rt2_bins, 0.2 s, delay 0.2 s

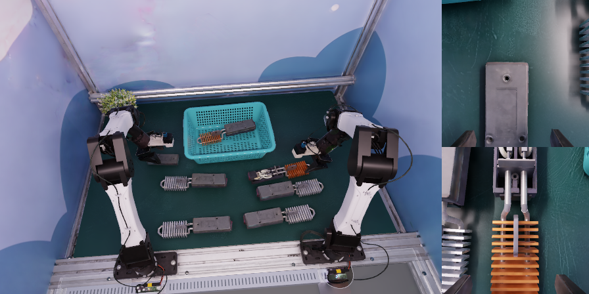R 317 -281 62, -8 51 -85, 98 18 1, 74. L 407 284 51, -7 -43 -90, -99 10 4, 66. Camera -193 48 936, 57 -1 -82, -7 -100 -3

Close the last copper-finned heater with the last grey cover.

0 128 128 128 128 128 128 45 128 128 128 128 128 128 69
